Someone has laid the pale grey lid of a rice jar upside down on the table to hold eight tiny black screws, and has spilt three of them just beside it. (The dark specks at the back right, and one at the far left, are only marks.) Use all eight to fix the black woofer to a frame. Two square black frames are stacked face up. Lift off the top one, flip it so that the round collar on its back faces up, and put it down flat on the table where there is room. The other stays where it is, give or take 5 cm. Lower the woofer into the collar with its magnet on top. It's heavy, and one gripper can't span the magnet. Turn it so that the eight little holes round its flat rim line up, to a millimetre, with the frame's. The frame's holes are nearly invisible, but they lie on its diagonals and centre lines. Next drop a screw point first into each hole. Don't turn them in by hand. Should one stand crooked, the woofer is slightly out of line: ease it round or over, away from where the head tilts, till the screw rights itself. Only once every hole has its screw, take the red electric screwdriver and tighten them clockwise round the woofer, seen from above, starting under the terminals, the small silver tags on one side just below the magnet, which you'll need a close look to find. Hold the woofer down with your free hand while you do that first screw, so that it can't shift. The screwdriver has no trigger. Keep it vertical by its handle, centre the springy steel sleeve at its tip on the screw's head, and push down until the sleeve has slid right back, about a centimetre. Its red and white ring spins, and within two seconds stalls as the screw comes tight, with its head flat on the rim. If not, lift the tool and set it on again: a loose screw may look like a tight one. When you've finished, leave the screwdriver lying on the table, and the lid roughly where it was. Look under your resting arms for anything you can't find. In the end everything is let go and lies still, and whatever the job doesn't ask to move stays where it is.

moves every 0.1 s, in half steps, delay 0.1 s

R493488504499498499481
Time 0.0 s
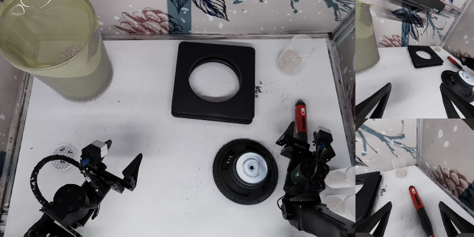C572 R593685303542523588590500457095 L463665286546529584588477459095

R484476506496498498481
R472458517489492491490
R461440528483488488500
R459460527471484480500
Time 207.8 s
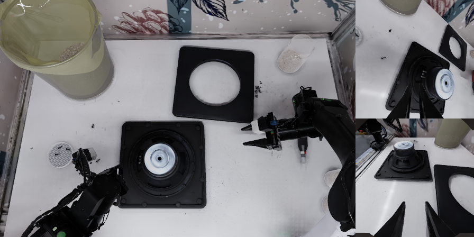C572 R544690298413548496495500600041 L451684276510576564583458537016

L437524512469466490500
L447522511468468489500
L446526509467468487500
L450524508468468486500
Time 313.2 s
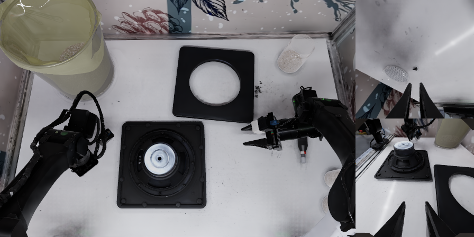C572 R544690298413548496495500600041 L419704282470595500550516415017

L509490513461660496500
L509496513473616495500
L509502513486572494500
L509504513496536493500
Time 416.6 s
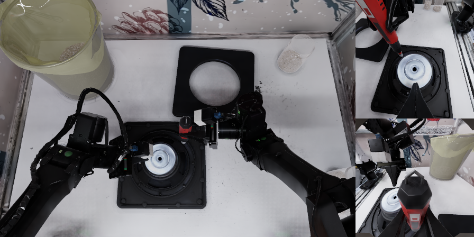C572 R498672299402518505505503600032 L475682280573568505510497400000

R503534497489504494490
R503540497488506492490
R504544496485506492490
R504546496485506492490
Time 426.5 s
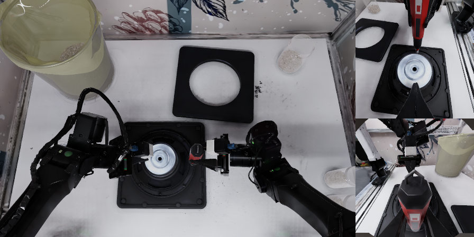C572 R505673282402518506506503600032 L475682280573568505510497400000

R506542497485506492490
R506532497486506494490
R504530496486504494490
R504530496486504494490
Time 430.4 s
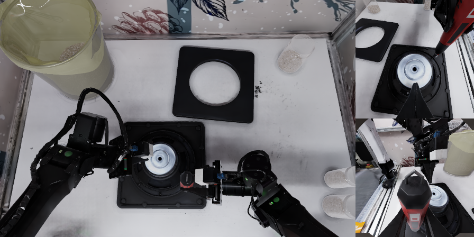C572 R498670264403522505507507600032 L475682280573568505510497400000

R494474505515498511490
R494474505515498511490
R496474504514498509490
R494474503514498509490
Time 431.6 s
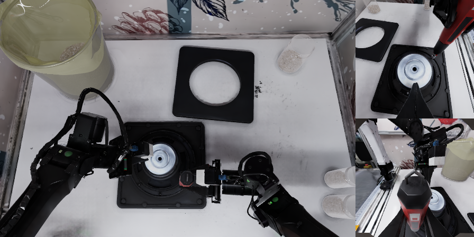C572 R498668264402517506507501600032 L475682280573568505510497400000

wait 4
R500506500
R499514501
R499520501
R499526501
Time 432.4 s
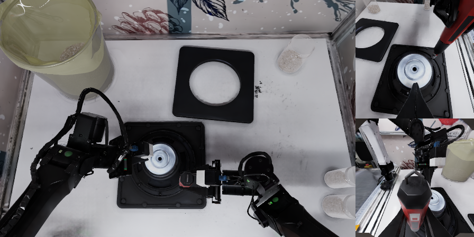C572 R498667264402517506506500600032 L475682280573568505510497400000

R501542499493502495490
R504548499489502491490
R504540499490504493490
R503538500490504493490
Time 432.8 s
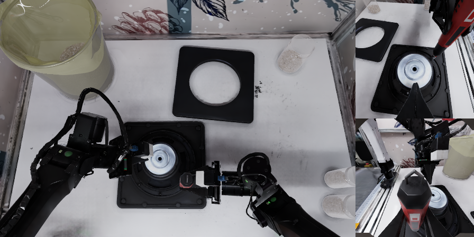C572 R498671264402518506506502600032 L475682280573568505510497400000

R504544499489504491490
R504550499486504491490
R506556497483504488490
R507560496482504487490
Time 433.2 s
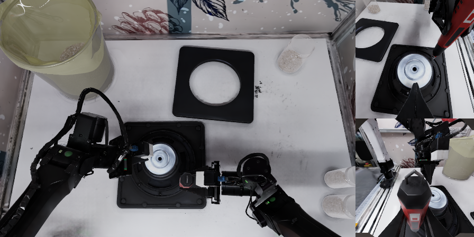C572 R498672264402518506506502600032 L475682280573568505510497400000

R509556498483506488490
R509556498483506488490
R509556498483506488490
R509554498482506487490
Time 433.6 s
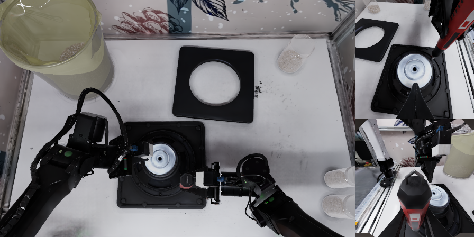C572 R498674264402518505506502600032 L475682280573568505510497400000

R510554496481506485490
R510554496481506485490
R510552496481506485490
R509552498481506485490
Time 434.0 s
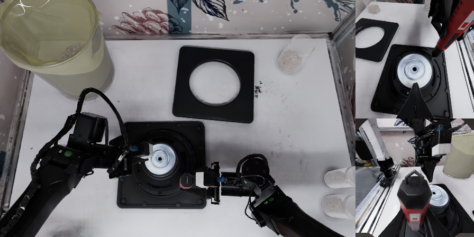C572 R498675263402519506506503600032 L475682280573568505510497400000

R507546499483506488490
R507544496483504488490
R507542496483504488490
R509540495483504488490
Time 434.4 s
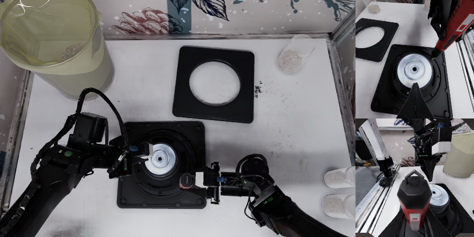C572 R498675264402518506506502600032 L475682280573568505510497400000

R500500500500500500490
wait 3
R497480500507498505490
R494458503515496511490
R493434504523496516490
R490412507532494522490
R490414507532496522490 L477498484502494496500
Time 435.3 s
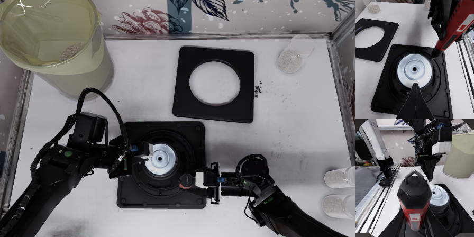C572 R498675264402518506506502600032 L475682280573568505510497400000

R488414508532496522490 L452494468503488492500
R488414508532496522490 L449492463503488492500
R488414508532496522490 L448486461505490487500
R490414509532496522490 L447490457505490485500
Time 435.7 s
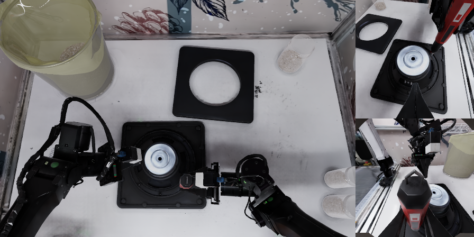C572 R498675263402518505506501600032 L467682277574566513518499402000

R490414509532496522490 L451498458502492487500
R493422507521498516490 L449502454503492486500
R495436507511498509490 L447504454504494483500
R499464501503500503490 L456506459502496485500
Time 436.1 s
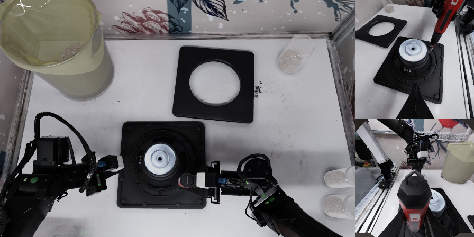C572 R497665265401512507506492600032 L456683272575562522529499404000

R504506496485500489490 L458512457503496486500
R507530493474502483490 L459518453506498483500
R504524496478502485490 L463518458505498485500
R481500485486502491490 L459522464505498485500
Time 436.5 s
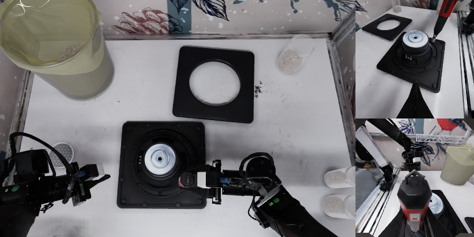C572 R498665264402517506506499600032 L445686268576558529537498407000

R457482474492502494490 L457528469506500483500
R451474474 L457528471505498485500
R445480488497506500490 L483514475506504489500
R448492502497510500490 L506498480509508492500
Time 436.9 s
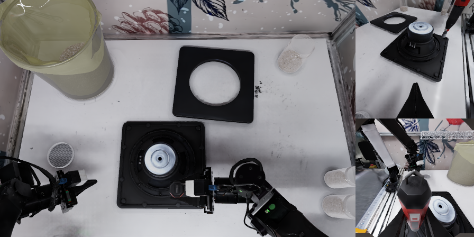C572 R491662258402518501502501600032 L437691266577555533541497409000

R446502506497510500490 L516490485505508493500
R453504511499510501490 L516492485500504492500
R464508517503510503490 L515492486498504491500
R472508517504510504490 L515492486498502491500
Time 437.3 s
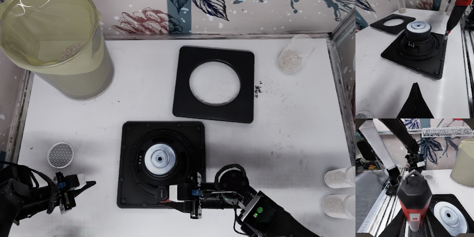C572 R483663255402521502503503600032 L437692265578554533538501408000

R478508518505508506490 L512494489498502491500
R482504516504508507490 L509496492497500494500
R487504515504506507490 L504496496
R491508514504504507490
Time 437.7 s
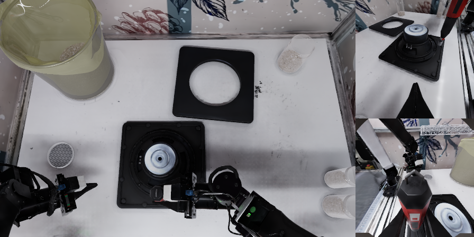C572 R481665256402521504505502600032 L439691264580551532538498407000

R494514511503504506490
R497520508501504504490
R498520507
R500520506
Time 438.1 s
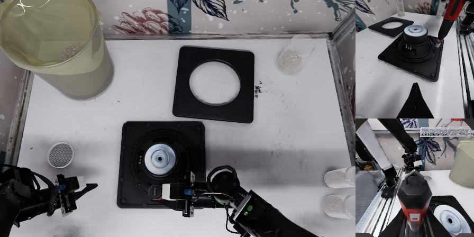C572 R480666257402519504505501600032 L439690263580551532538498407000

R501518504
R501518504
R503518503
R503518503
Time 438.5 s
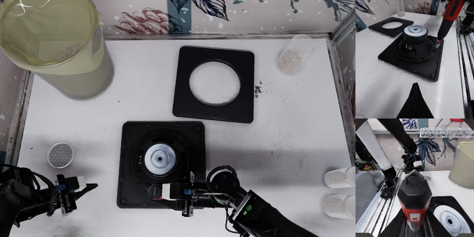C572 R480666257402518505505501600032 L439690263580551532538498407000

R503516503
R500506503
hold
hold
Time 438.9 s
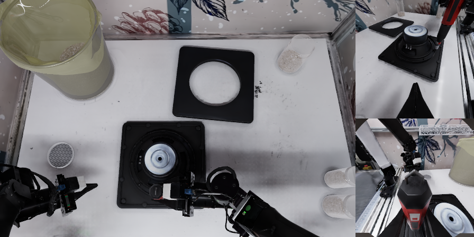C572 R480668257402519506506502600032 L439690263580551532538498407000

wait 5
R501504499
hold
hold
hold
hold
R499504501
R497506503
R496508504499500499490
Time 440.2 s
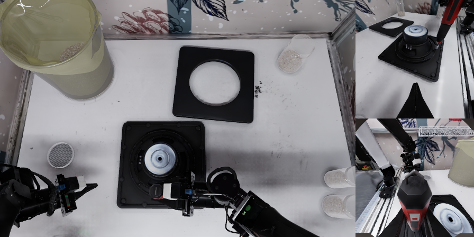C572 R480668257402519506506502600032 L439690264580551532538498407000

R496506504
R496500504
R496498504500500500490
R497494503
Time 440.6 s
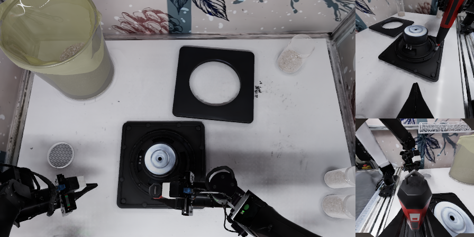C572 R480670257402520506506503600032 L439690264580551532538498407000

R497496503
R497496503
R497496503
R497496503
R497496503
R497496503
R497496503
R497496503
R497496503
R499496501
hold
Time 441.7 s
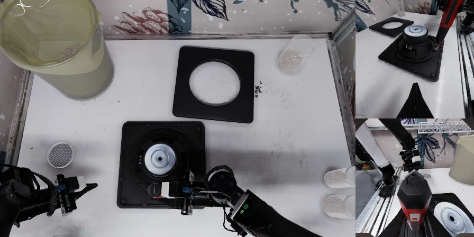C572 R480670258402520506506503600032 L439690264580551532538498407000

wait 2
R499504501
R499510501
R501528499497500494490
R506538497495502491490
R507540496495502491490
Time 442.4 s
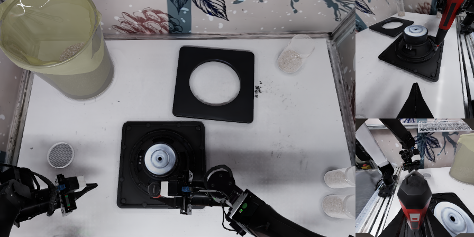C572 R479671258402520506506503600032 L439690264580551532538498407000

R510552493492502488490
R513560491489500485490
R515564489488500484490
R516560488488500484490
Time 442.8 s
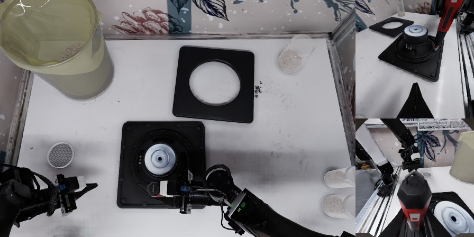C572 R479673258402521506506503600032 L439690264580551532538498407000

R518566487487502482490
R519572485485502481490
R520578484484502480490
R523582484482502478490
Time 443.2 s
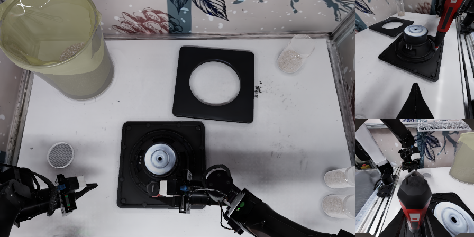C572 R479673259402520506506503600032 L439690264580551532538498407000

R525582483482502478490
R525582483483502475490
R525582483483502475490
R523582484483502475490
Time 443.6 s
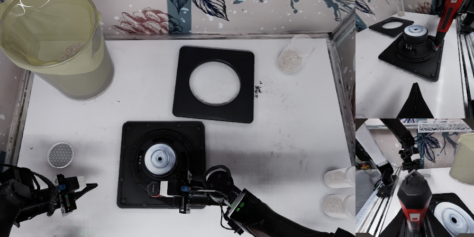C572 R479673258402519506506503600032 L439690264580551532538498407000

R523582484483502475490
R523582484483502475490
R522580485483502475490
R522580485481502474490
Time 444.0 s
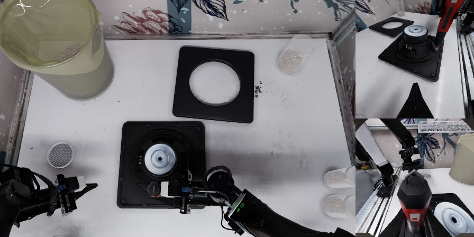C572 R479673258402518506506502600032 L439690264580551532538498407000

R522580485481502474490
R522580485481502474490
R522580485481502474490
R522580485481502474490
R522580485481502474490
R522580485481504474490
R522580485481504474490
R522580485481504474490
R522580485481504474490
R522580485481502474490
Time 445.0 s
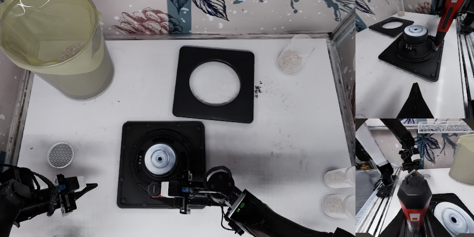C572 R479673258402518506507502600032 L439690264580551532538498407000

R522580485481502474490
R522580485481502474490
R522580485481504474490
R522580485481504474490
R522580485481504474490
R522580485481502474490
R522580485480502472490
R522580485478502474490
R522580485478502474490
R522580485481502474490
R522580485481502474490
R522580485481502474490
R512538492489502485490
R500496500499500499490
R500478500500498500490
R499458501503498500490
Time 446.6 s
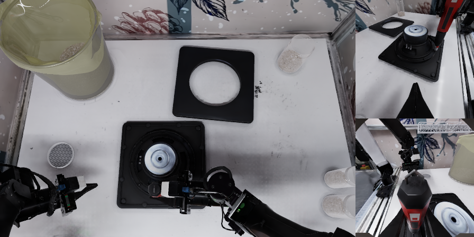C572 R479673258402518506507502600032 L439690264580551532538498407000

R503460497
R509462495
R509462495507498507490
R507464496508498509490
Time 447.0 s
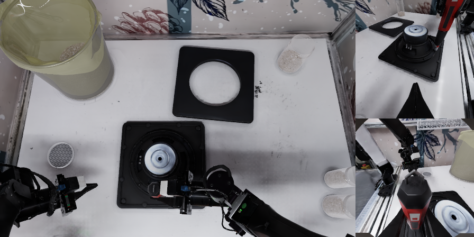C572 R479672258403522506507505600032 L439690264580551532538498407000

R504470496507498507490
R504476496507498505490
R504476496507498505490
R504474496505498506490
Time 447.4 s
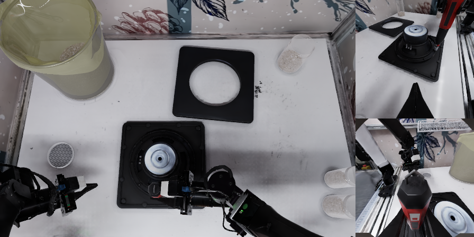C572 R480671258402521506507504600032 L439690264580551532538498407000

R503474497507498507490
R503478497505498506490
R501484499504498504490
R500488497
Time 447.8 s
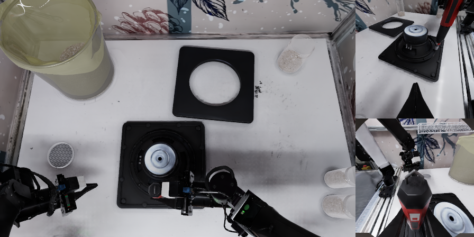C572 R480669258402520506507503600032 L439690264580551532538498407000

R500492497
R500494497
R499496499
R499496499
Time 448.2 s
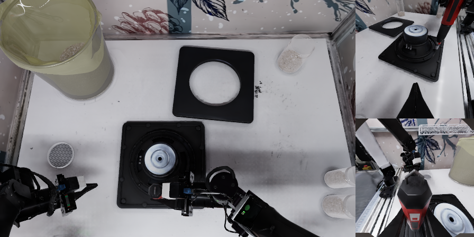C572 R480668257402519505506502600032 L439690264580551532538498407000

hold
R499496501
R500496503
R499496501
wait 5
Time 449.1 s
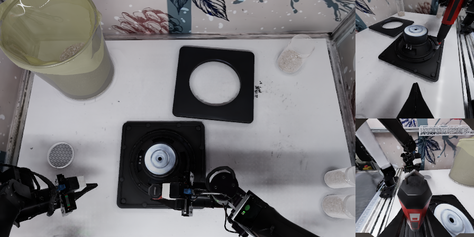C572 R480668257402519505506502600032 L439690264580551532538498407000

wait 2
R498502507
R498504513500502500490
R498504513
R497508511
R494512508497502497490
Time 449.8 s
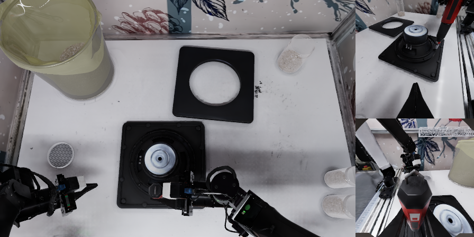C572 R480667258402518506506501600032 L439690264580551532538498407000

R494514505
R494514505
R495514507
R495514507
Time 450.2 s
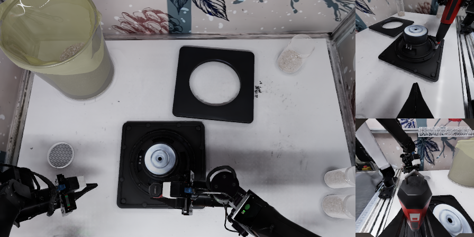C572 R480668258402518506506501600032 L439690264580551532538498407000

R495512507
R495510507
R495512507
R495508507
